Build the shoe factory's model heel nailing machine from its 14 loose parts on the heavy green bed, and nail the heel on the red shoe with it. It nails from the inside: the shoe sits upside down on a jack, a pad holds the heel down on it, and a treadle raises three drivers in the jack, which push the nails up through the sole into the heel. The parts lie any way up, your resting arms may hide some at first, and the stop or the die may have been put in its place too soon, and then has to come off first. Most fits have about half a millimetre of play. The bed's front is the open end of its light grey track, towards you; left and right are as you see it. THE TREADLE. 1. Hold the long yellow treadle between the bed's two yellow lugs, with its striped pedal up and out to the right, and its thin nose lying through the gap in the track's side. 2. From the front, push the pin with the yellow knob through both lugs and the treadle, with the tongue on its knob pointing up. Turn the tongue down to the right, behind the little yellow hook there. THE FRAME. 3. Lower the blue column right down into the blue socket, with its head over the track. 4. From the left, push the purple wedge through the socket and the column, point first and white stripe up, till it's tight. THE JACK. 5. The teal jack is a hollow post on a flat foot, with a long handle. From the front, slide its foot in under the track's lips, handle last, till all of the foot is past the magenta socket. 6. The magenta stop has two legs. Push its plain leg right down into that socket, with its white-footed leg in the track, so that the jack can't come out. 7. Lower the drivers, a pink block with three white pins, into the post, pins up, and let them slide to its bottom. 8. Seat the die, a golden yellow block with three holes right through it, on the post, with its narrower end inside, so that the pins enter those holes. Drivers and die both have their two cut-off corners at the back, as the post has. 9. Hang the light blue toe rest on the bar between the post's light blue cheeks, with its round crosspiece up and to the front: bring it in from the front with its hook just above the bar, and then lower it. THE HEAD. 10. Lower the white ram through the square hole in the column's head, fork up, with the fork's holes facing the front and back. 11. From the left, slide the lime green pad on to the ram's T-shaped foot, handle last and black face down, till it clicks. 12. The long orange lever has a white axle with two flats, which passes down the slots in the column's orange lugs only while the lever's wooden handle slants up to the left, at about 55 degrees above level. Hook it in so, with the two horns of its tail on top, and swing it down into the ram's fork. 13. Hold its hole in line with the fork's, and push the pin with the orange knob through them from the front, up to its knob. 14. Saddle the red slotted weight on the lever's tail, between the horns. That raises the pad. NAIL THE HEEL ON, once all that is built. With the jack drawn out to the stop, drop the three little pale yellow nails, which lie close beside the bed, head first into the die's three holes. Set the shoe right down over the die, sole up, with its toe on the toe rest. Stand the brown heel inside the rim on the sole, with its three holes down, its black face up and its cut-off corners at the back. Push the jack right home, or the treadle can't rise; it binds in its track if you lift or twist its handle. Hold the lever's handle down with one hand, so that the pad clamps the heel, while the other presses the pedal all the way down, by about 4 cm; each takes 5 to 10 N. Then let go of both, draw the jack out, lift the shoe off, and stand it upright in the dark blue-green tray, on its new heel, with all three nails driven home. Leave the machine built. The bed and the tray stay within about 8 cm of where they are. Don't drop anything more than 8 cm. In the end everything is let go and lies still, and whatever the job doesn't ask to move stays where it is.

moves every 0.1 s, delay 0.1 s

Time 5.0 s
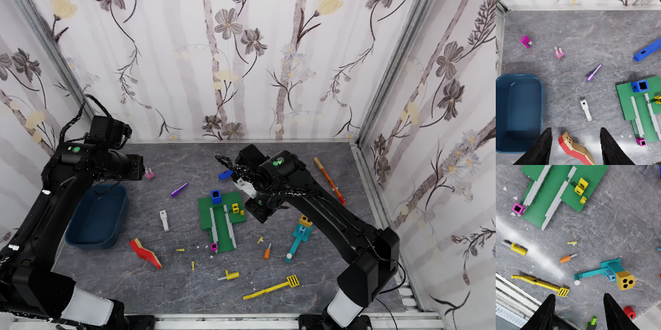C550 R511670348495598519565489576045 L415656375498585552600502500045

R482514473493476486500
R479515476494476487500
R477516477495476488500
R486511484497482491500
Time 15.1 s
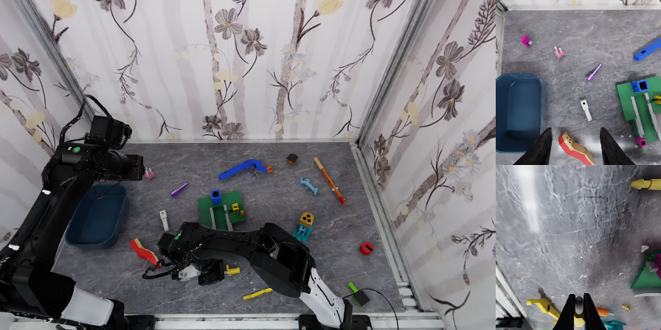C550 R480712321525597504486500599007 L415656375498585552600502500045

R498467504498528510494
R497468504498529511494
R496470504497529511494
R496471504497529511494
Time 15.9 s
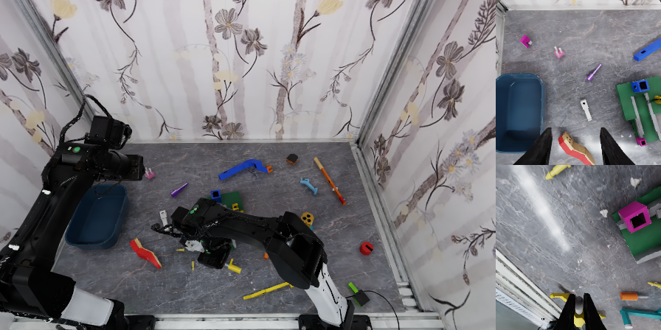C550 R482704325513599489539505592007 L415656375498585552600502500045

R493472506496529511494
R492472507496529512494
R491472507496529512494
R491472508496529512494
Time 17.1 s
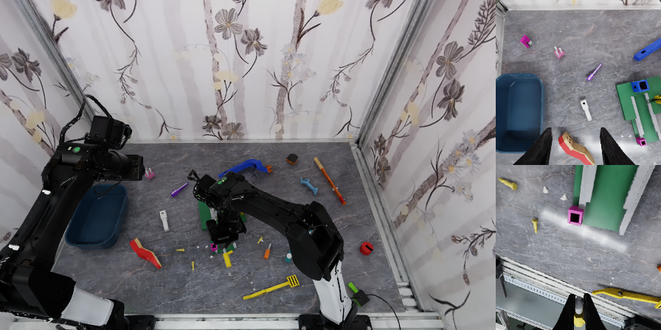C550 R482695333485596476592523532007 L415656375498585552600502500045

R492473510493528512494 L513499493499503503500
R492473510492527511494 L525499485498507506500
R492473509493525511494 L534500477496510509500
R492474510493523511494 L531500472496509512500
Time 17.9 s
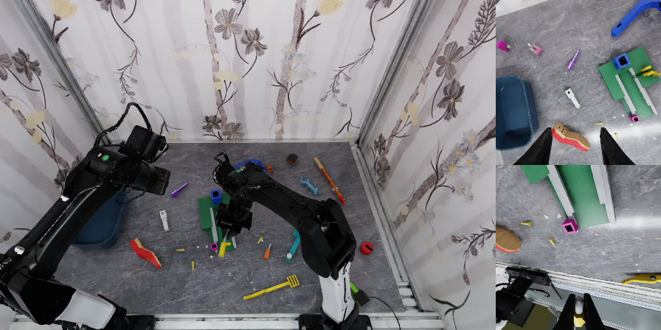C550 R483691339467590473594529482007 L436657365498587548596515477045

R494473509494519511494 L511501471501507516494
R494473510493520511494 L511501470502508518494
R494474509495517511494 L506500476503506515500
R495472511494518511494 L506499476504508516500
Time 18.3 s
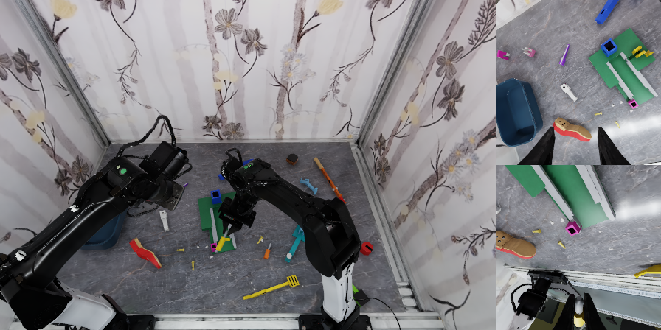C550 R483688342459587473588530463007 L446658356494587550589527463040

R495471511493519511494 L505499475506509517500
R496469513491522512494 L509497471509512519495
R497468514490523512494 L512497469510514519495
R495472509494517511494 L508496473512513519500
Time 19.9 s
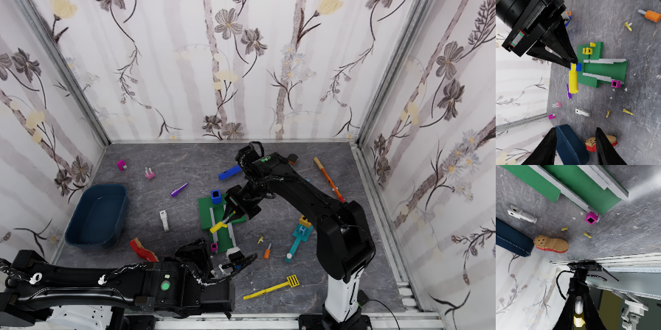C550 R483679347441577477567532433007 L472667322508557581517580442035

R499499502 L508501516511505502500
L506496517509502500500
L503494517508500499500
R500502500 L499495518507499499500
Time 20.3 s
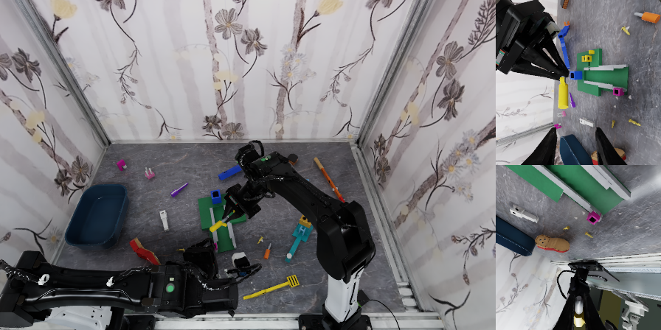C550 R483678347440577477567533433007 L475671325513554584511583445035

R501503500 L498496516506498500500
R501502500 L497496515505498500500
R501502500 L498495515505498500500
R500502500 L497498514504498500500
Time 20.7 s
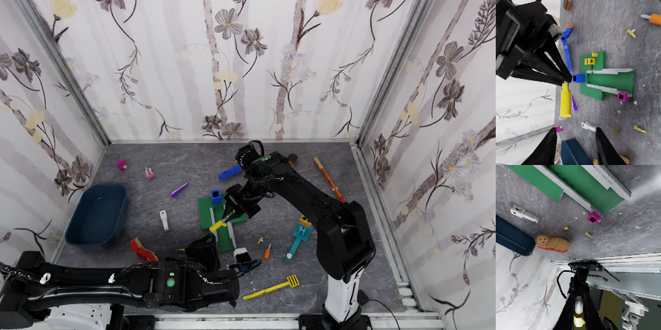C550 R483678347440577477567533433007 L476672329513552584511584447035

R500502500 L496497512504498500500
R500502500 L496496509503498500500
R501502500 L496495506503498500500
R501502500 L496495505503498500500
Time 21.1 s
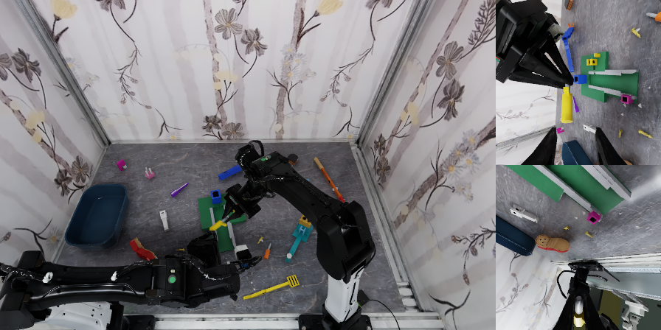C550 R483678347440577477567533433007 L476672331513551585511585448035

R501502500 L495495505503498500500
R500502500 L495495505503498500500
R500502500 L495495504503498500500
R500502500 L496496504502498500500
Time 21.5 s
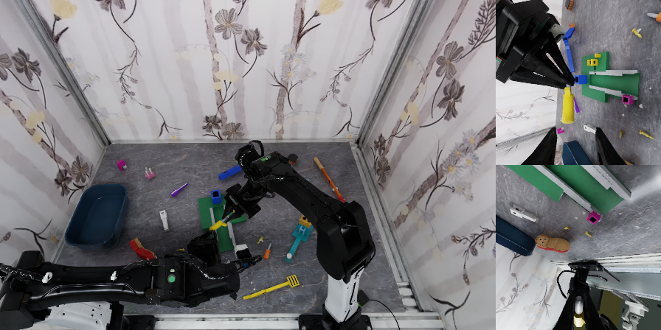C550 R483678347440577477567532433007 L476672331513551585511585448035

L497497503
L497498502
hold
hold
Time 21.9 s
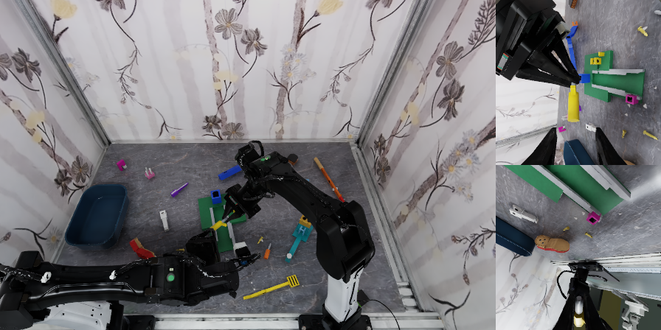C550 R483679347440577477567532433007 L475671332512549586512585450035

hold
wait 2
L498504507500499500500
L497507514500498499500
L498506513
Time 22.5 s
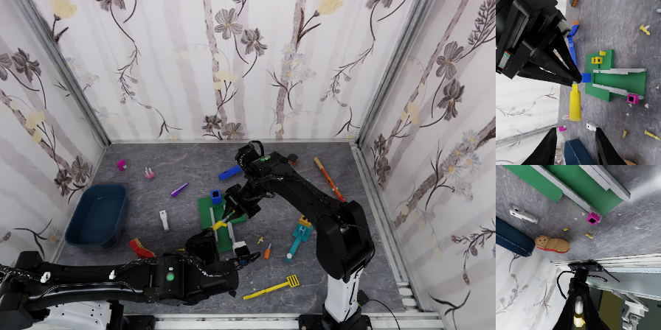C550 R483679347441577477567532433007 L474672333511549587512586450035

L503506512
L508505510500502497500
L508507510500502498500
L509507509499502498500
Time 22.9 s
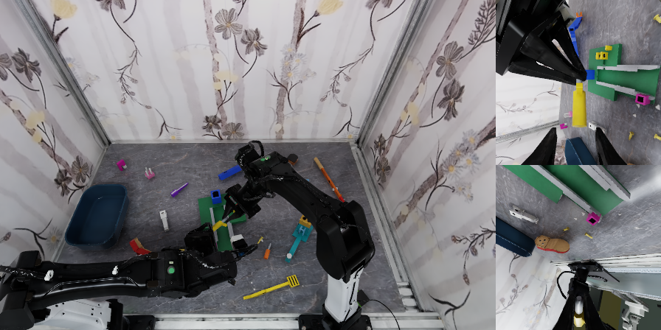C550 R483679347441577477567532433007 L473673338508548588513587452035

L510505505498503497500
L510507505498503498500
L510509504497503498500
L510510505497503498500
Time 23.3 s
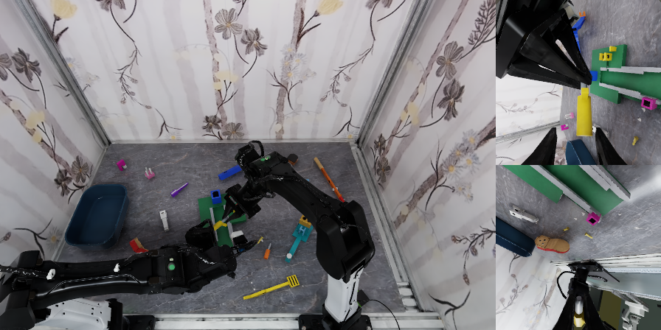C550 R483679347441577477567532433007 L473673340508546588514587453035

L510509504497503498500
L510510502497503499500
L510509501497503499500
L510509501497503499500
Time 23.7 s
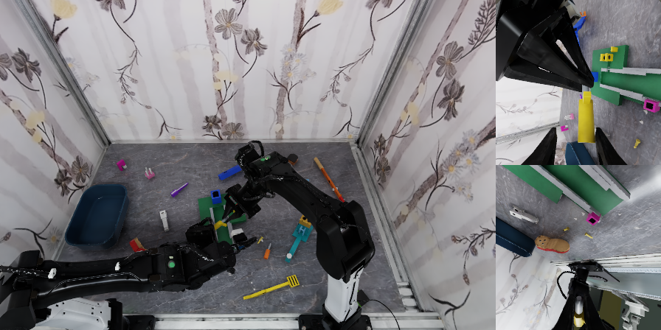C550 R483679347441577477567532433007 L473674342508546588514587453035

L510510501497503499500
L509509500497503499500
L509509500497503499500
L509509499497503499500
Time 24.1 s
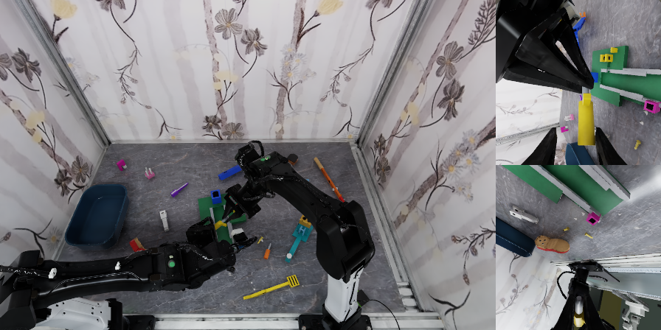C550 R483679347441577477567532433007 L473674342508546588514587453035

L509509499497502499500
L507508499498502499500
L505505499
L503502499
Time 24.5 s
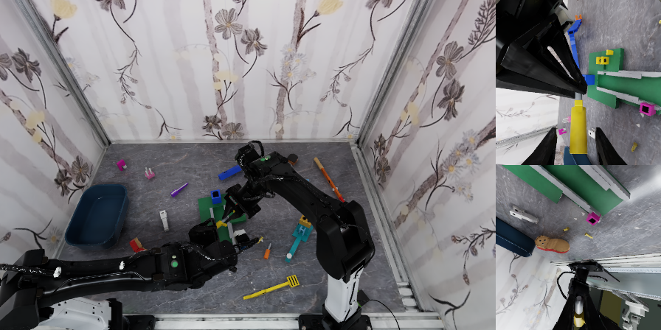C550 R483679347441577477567532433007 L475676342510548587513586451035

hold
hold
hold
hold
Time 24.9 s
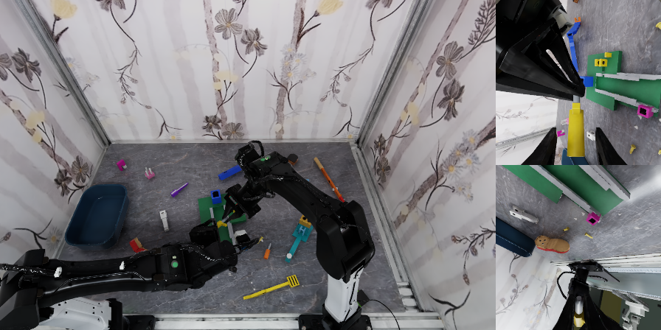C550 R483679347441577477567532433007 L475676342511548587514586451035

L500500500500500501465
L499500500500500501465
L500500500500500501486
L499499500500500500487
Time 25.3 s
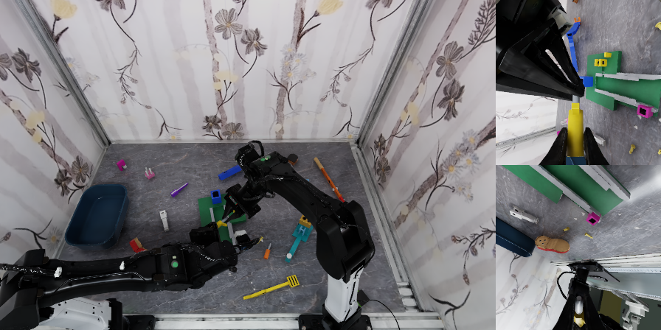C550 R483679348441577477567532433007 L475676342511548587514586450014

L499499500500500500487
L499499500500500500487
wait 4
R501500500500500500514
R501500500500500500514
R500500500500500500512
hold
hold
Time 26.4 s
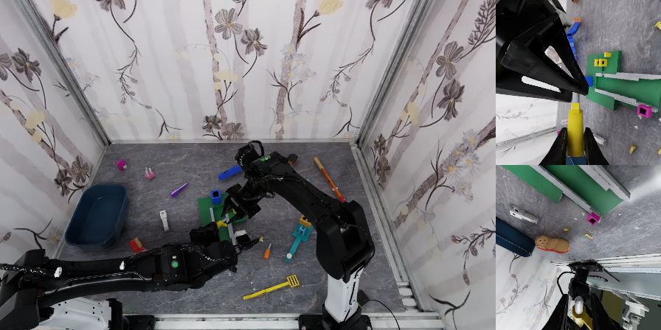C550 R483679348441577477567532433019 L475676342511549587514586450014

hold
R508491502
R515482504
R529472505500502498500
R540468504500503497500
R546479492499505494510
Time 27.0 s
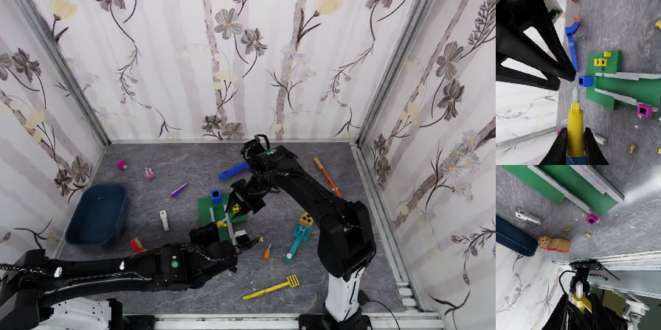C550 R488674350441578479566531431020 L475677342511549587514586450014

R548489482499507491510
R548495474499508490505
R535498479500506492500
R533504481499507491511
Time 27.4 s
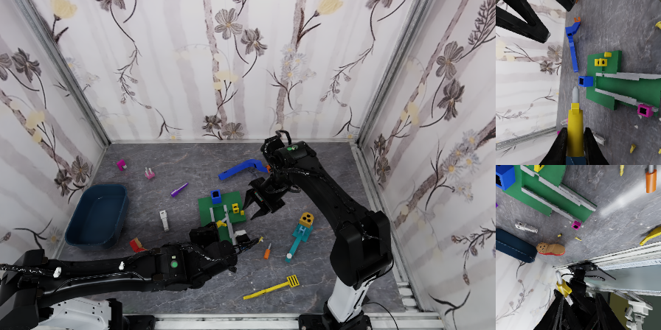C550 R501671347445581482562526426029 L475676342511548587514586450014

R534511482499508490511
R540515477498511488506
R531509483500509491500
R529510483500510491510
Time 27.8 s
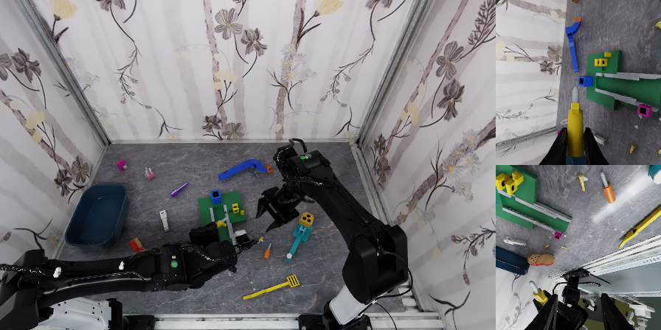C550 R511674341452586483559518422040 L475676342511548587514586450014

R530515482500510491510
R535521477499512489506
R527515484500510492500
R525515486501509492500
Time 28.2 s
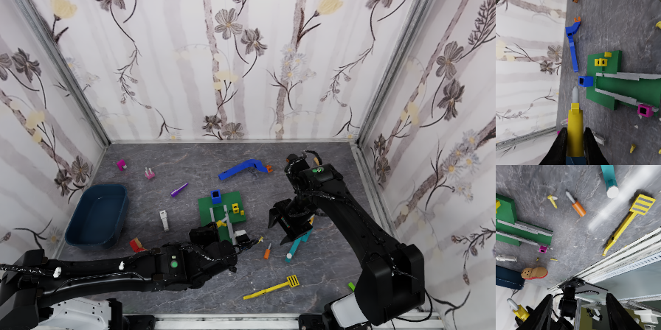C550 R520679334458590486554512417049 L475676342511548587514586450014

R526520485501510491500
R530527479500511490500
R524519485501509492500
R522520486501510492500
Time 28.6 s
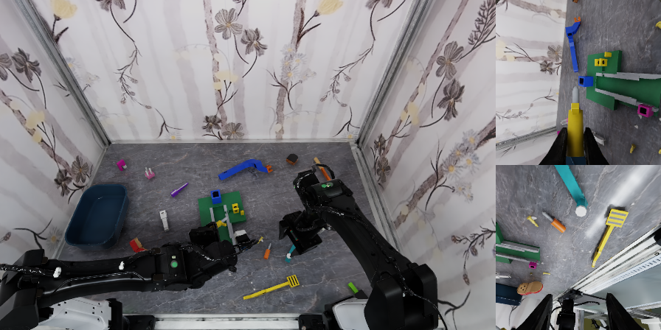C550 R527685327464593488548507412050 L475676342511548587514586450014

R523525486501510491500
R526532480500511490500
R520523487500509492500
R517522491501508493500
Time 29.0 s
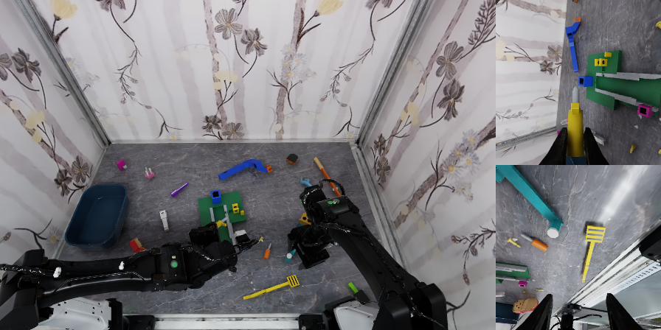C550 R533693321470595490541503409050 L475676342511548587514586450014

R514523493501508494500
R514526490501508494500
R513522491501507495500
R508519497502506496500
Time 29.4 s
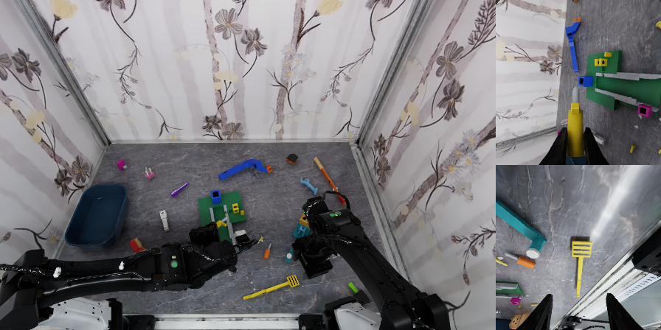C550 R537700318474596491537501407050 L475676342511548587514586450014

R505517500502504497500
R503515501502503498500
R502513502502503498500
R502512501501503498500
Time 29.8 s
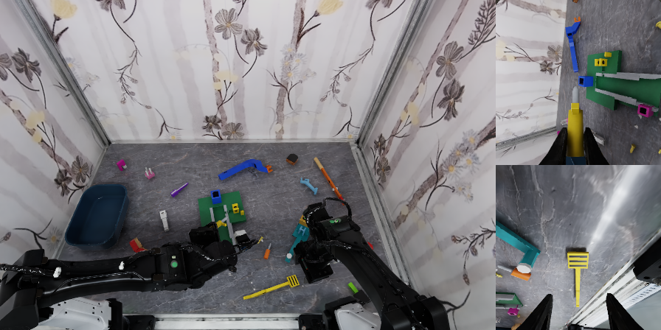C550 R538704317476597492534501406050 L475676342511548587514586450014

R501512500
R501513499
R501512499
R502509499
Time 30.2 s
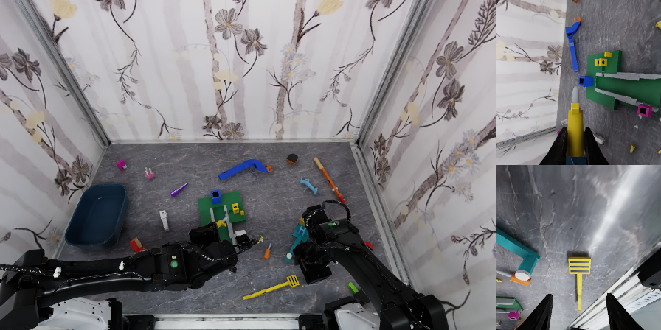C550 R537707317476597493533502406050 L475676342511548587514586450014

R502506499
R502504498
R502504498
R502504497
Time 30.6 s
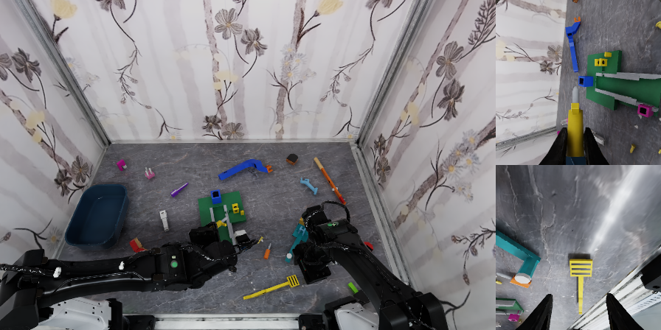C550 R537708318476597494533502405050 L475676342511549587514586450014

R502504498
R502502499
hold
hold
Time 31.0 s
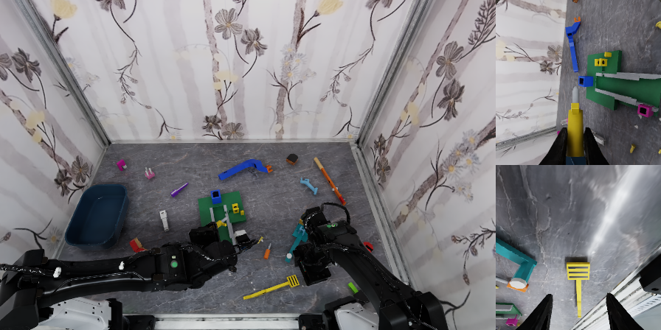C550 R538709317477597493532501405050 L475676342511549587514586450014

hold
R498509500
R496517500500499500500
R497516499
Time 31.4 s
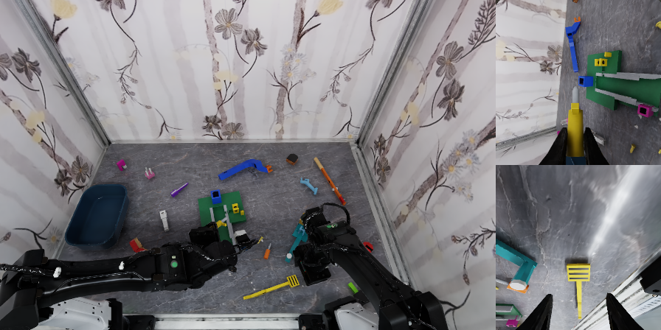C550 R538710317477597493532501405050 L475676342511549587514586450014

R496516502
R496514505
R496516503
R496514503
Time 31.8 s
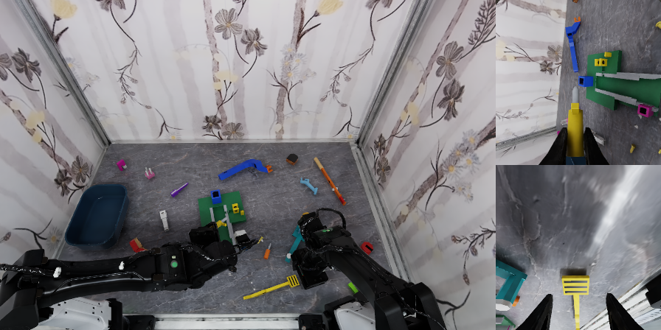C550 R537715316478597492533500405050 L475676342511549587514586450014

R497509504
R497507504
R497508503
R498509501
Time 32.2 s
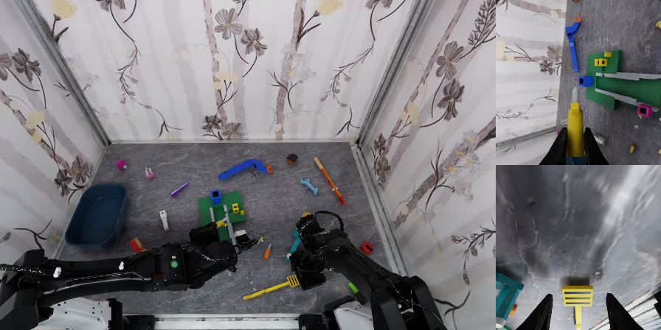C550 R536718317478597493532501405050 L475676342511549587514586450014

R498508501
R498506501
R498505501
R499504501
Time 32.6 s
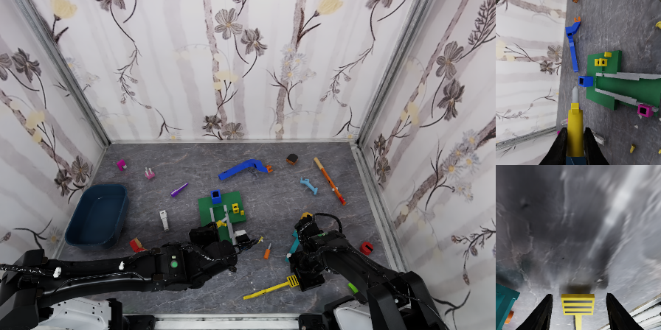C550 R536721317478597493532501405050 L475676342511549587514586450014

R499504500
R499503500
R499502500
R500502500
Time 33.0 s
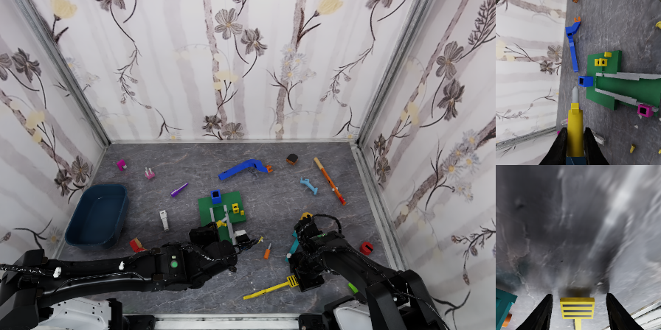C550 R536721316478597493532501405050 L475676342511549587514586450014

hold
hold
hold
hold
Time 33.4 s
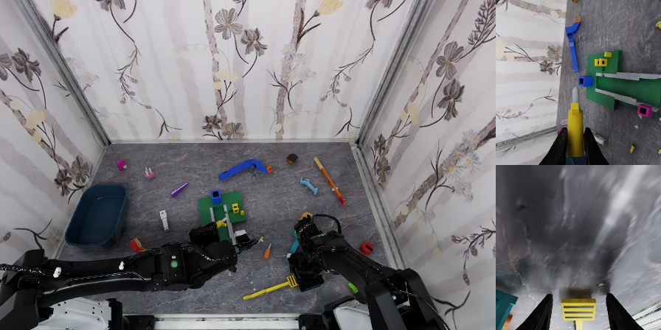C550 R536722317478597493532501405050 L475676342511549587514586450014

hold
hold
hold
hold
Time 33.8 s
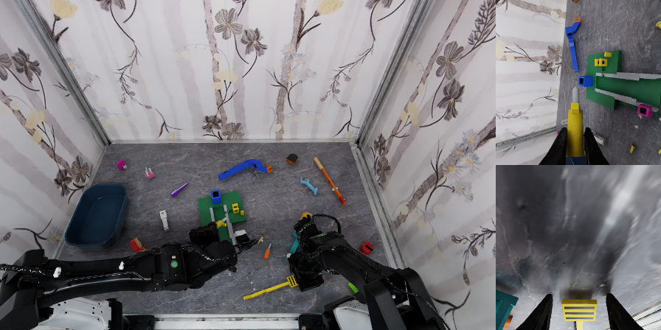C550 R536722317478597493532501405050 L475676342511549587514586450014

R500500500500500500460
R500500500500500500460
R500500500500500500468
R500499500500500500469
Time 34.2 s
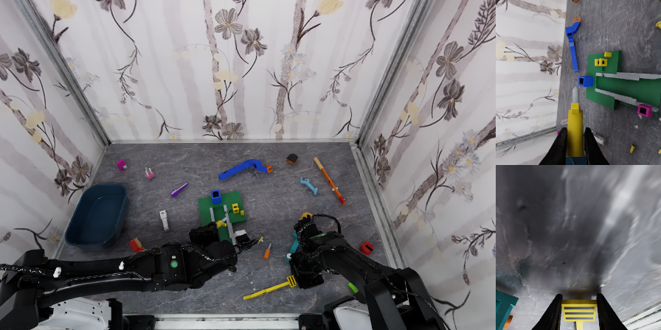C550 R536722317478597493532501405031 L475676342511549587514586450014

R500500500500499500469
R500500499500499500469
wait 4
R500490500 L504500500499495494490
R500480499 L508500500498490488490
R505467505501500496490 L511503500497486483490
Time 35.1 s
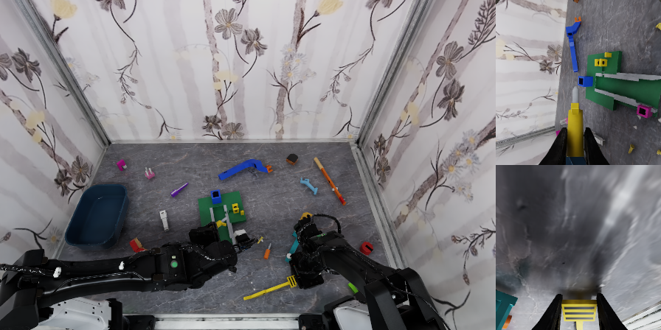C550 R536722316478597493533500406031 L475676342511549587518585450014

R509457513504499493490 L515504501497485482490
R509464512503499493490 L510504500498487486490
R516469513503498489490 L510504499499488486490
R523473516504498485490 L511504499500487486490
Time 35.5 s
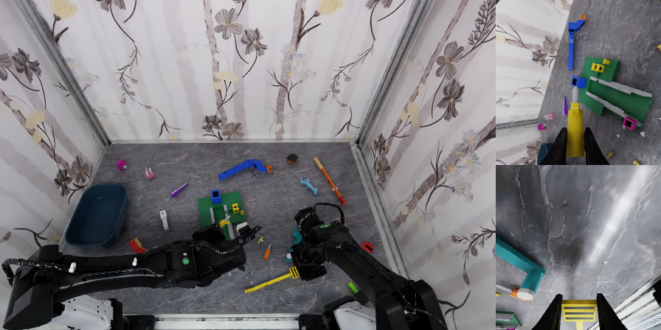C550 R537711320483599497534503406031 L478678343507551586538578450014

R523473520505498485490 L511504500500488487490
R525471525507498483490 L512505501501487487490
R527470526506498482490 L511506501501486487490
R526471526506498482490 L511506501501487488490
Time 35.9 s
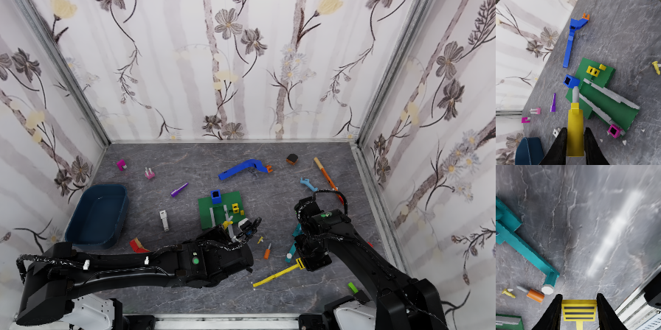C550 R543704326497600502538503408031 L480681343504553585554570454014

R527469527506498482490 L510507501502487488490
R528468526506498481490 L509508501502487488490
R529466527506498481490 L510508501503487489490
R529463527506498480490 L511509501503487489490
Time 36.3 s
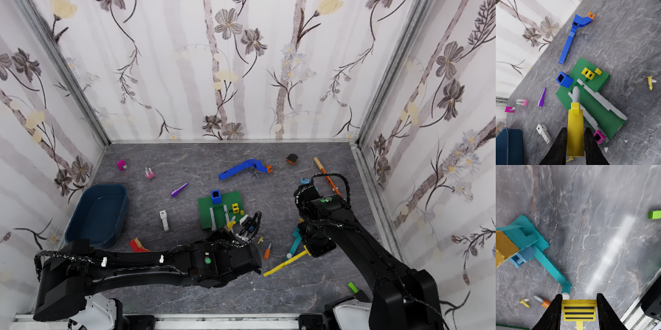C550 R549697335513599507541501409031 L483685343501554584569560460014

R529462526505499480490 L510509501503487489490
R529460527504499480490 L509510501504486489490
R524470519503500484490 L506506501504490493490
R524468517502500484490 L506508501504490493490
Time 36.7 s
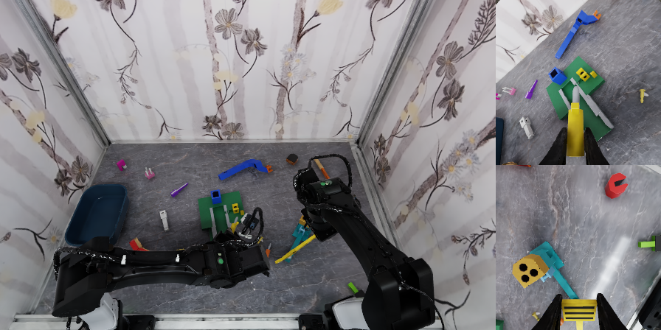C550 R555687343529595512544499410031 L486689343498555584581550470014

R525465516501501484490 L506509501504490493490
R526457522501501482490 L508512502504488492490
R522466517502501486490 L506510501504491495490
R520468518502502487490 L505511501505491494490
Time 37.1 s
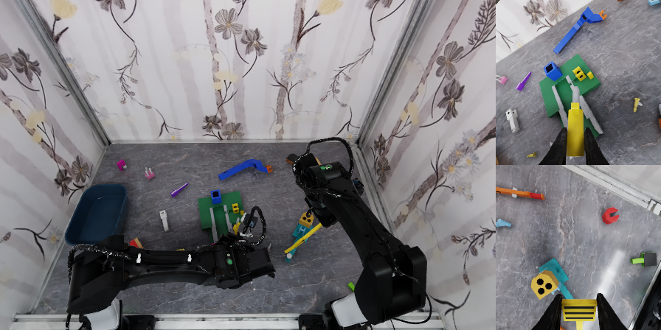C550 R559678350540591514544494410031 L488693344495555583589541479014

R518468520502503489490 L505511502505490493490
R517462530504503489490 L508515503505489492490
R513465536508504492490 L509518504506488492490
R510468536510505495490 L507519505506488491490
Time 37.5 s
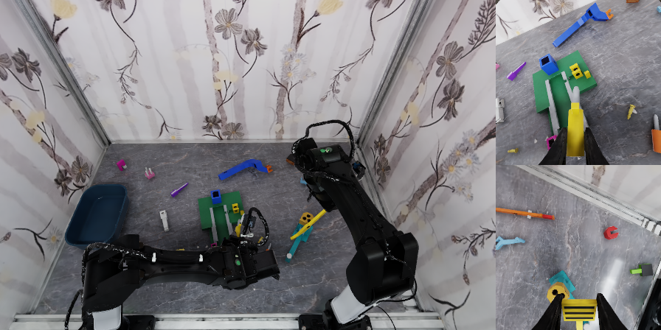C550 R562671358547587515543493410031 L490697344492555583594531489014

R508471538511505498490 L505519505506487491490
R507478527509505498490 L503512504506491494490
R503481529509505501490 L504513506506491494490
R499483533510506505490 L503517508506490493490
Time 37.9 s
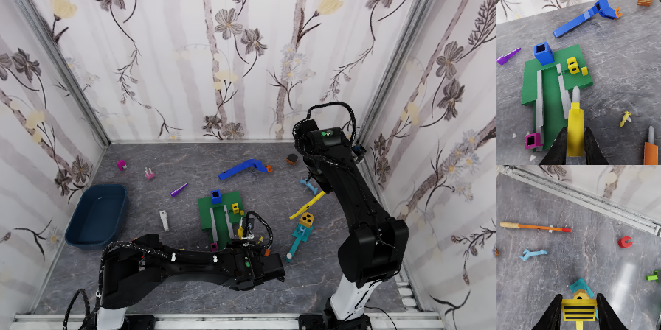C550 R562665369547586520540499409031 L492704345488555583598520500014

R496482541513507508490 L504523510506488492490
R489487543514508513490 L501529515507487492490
R483491542513508517490 L498532522507486491490
R482493536512507517490 L497527522507488492490
